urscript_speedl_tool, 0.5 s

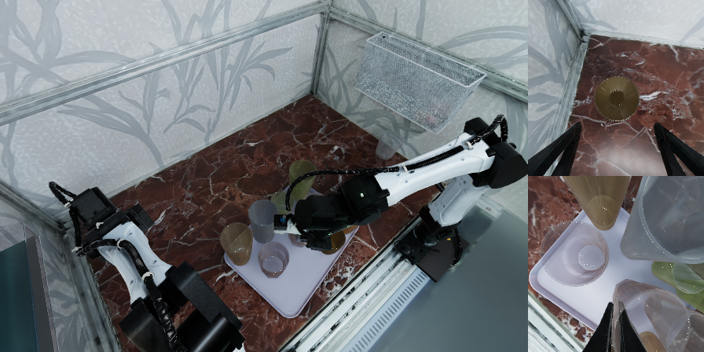R 97 648 281, -41 91 10, 3 -10 99, 10. L -372 625 285, -43 82 38, 67 0 74, 94. Camera 759, 0 80 60, 100 0 0

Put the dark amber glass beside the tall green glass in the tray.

speedl(in_tool([0.000, 0.000, 0.001, 0.00, 0.00, 0.00]), a=5) # right
rq_move(241) # right
speedl(in_tool([0.001, 0.000, 0.000, 0.00, 0.00, 0.00]), a=5) # left
rq_move(1) # left
